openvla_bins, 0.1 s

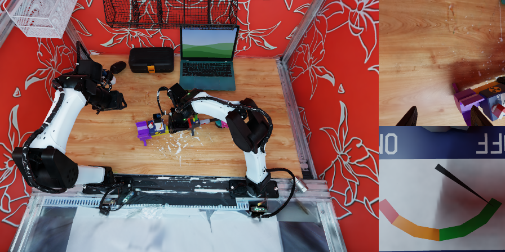R -81 9 913, -46 50 73, -23 -87 45, 35. L -290 -83 813, 21 14 97, 98 -6 -20, 60. Camera 869, 1 -46 -89

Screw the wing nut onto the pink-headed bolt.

129 128 128 127 128 128 118 128 128 128 128 128 128 158
